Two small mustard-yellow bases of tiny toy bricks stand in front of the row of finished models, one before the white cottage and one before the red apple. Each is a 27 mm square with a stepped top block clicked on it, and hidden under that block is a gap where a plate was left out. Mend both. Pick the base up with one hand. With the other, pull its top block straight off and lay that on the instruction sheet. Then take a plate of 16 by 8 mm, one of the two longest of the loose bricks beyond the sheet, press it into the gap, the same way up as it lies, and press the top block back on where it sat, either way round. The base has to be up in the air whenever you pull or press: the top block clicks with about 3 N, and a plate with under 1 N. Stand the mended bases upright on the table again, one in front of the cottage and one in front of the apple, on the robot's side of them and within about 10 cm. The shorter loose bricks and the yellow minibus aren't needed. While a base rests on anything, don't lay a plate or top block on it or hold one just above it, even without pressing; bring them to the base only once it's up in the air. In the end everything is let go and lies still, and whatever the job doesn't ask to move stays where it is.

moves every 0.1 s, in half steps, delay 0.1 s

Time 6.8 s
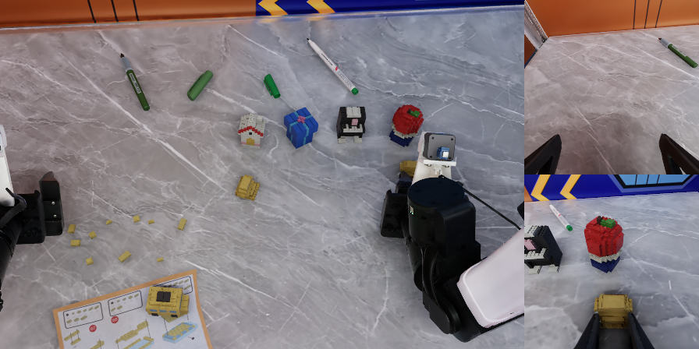C557 R552673361506541591600501493026 L422660350486547587599510510092

R500494496 L504498498498498498500
R500486496 L508498497496498498500
R491470487498496500490 L525492490487492493495
R480454476498490500490 L539484485481486486495
R455448460500478502490 L550470484477480482492
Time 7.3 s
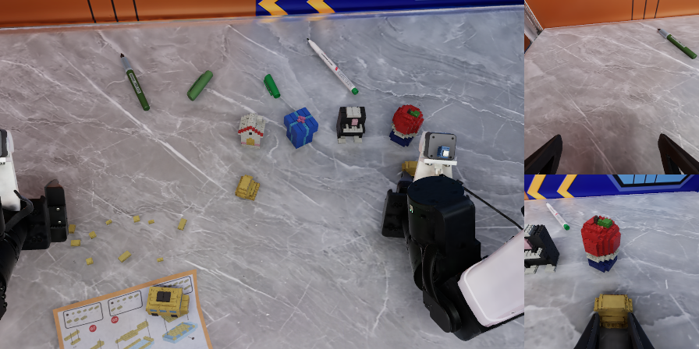C557 R552672361507543590600500492026 L425662348487552585599509510089

R436452446502470502490 L548466484474474480494
R438472448500470502490 L530482479473474484500
R434482446498468502490 L525494470467472483494
R433480444500466502490 L525498464465472485495
R431474444500464502490 L531490469469474485500
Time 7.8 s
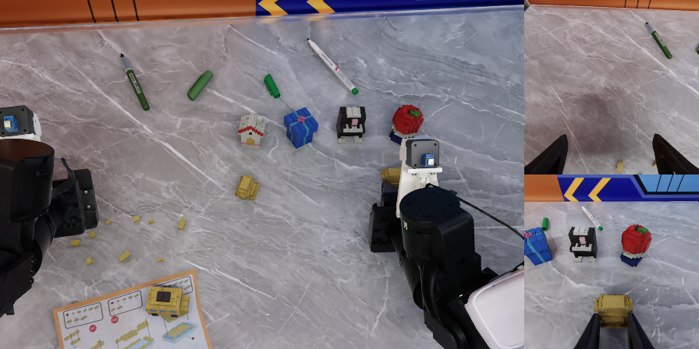C557 R543666353494543590600499507026 L436657347486565575598501517079

R425470441502462504490 L535482469471474483494
R425470441502460504490 L533486465469472485494
R427476439502462504490 L529490464467472487500
R427478437500462504490 L531494463465472487495
R425476435500462504490 L530498458463472487495
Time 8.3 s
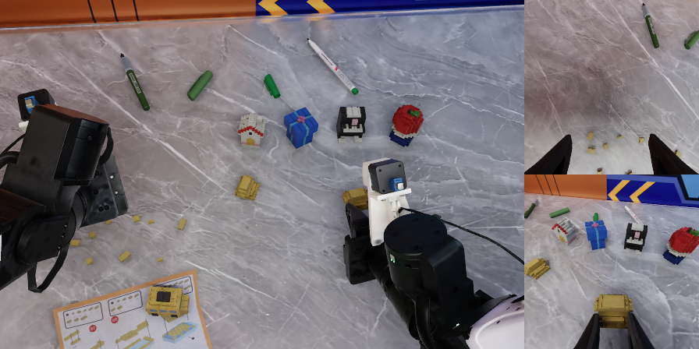C557 R529663342475543587596499528026 L446653344487577563596493528071

R429476440500464504490 L530498458465474489500
R429476438500462504490 L536496457465476487494
R429480436500462502490 L540496455463476485494
R433480436500462502490 L538494457463478485500
R432478432500462502490 L540494455463478485494
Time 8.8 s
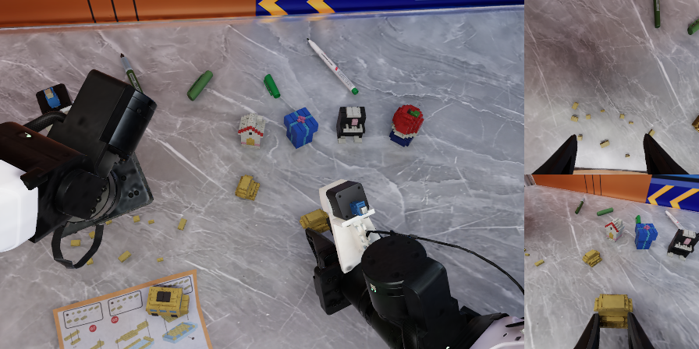C557 R516660332457543579588499548026 L455651340488588547591490541062

R430478432500460504490 L540492453461478485494
R431476436500462504490 L540494453463478487500
R429474436500462504490 L545492450459478484495
R425468437501462506490 L547490446457476484495
R434462450501466508490 L539492449461480487500
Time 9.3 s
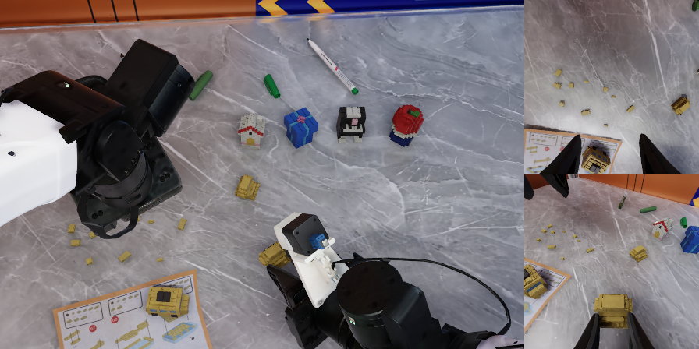C557 R504659321442545568575499566026 L465648337495595530584488552053

R445462459503472508490 L543490446459478486494
R455464466501476508490 L549488440453476484494
R464466473501482508490 L562490435449474482494
R473466482501486508490 L560494429449474482500
R483468488503490508490 L542500429457478488500
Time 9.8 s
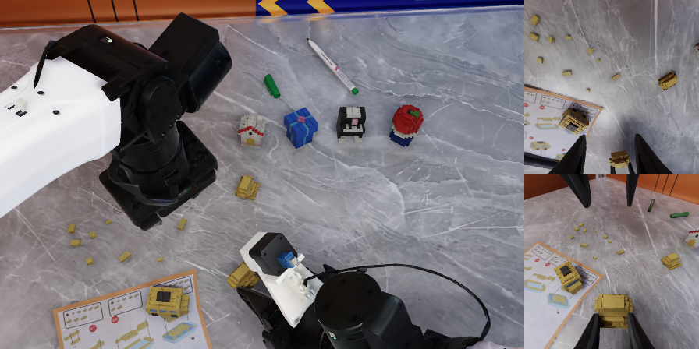C557 R496658315434546559566499575026 L477646332506599511576488564045

R487468491503492508490 L530502432460480493500
R487468491503492510490 L525502440466484493500
R487468491503494510490 L525502448470484495500
R487472493503494508490 L520504452472488496500
R490482495501496506490 L516502457476488498500
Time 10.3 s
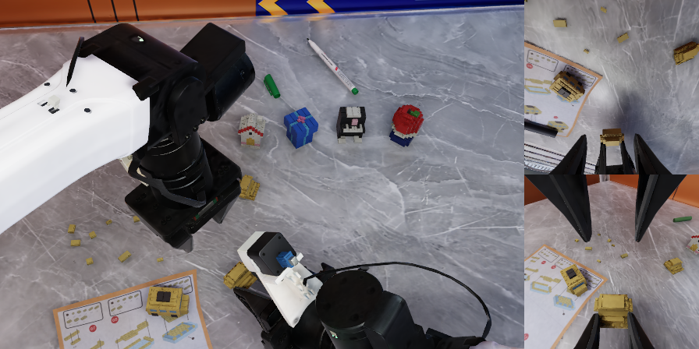C557 R495656314431544558564500576026 L484647325514599497569493572044

R494492497 L511500463478490498500
R498496500 L509500465480492500500
R498496502 L507502464480492500500
R498496502 L507502464480492502500
R498496502 L507502466480492502500
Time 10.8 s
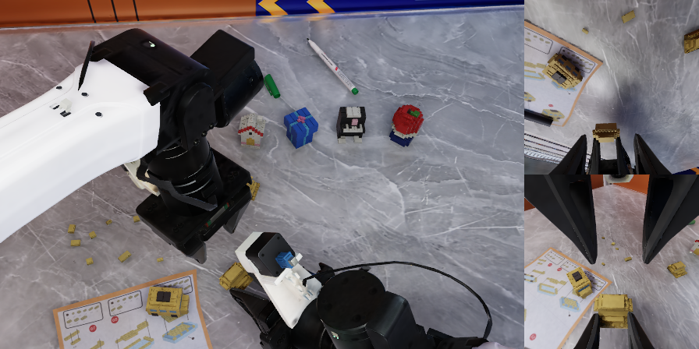C557 R494655313430543557563501578026 L487647322518598492566494575044

R498496502 L503502468482494504500
R500496502 L498502474484496505500
R500496502 L496498476488496505500
L494496477488496505500
L494496477488496505500
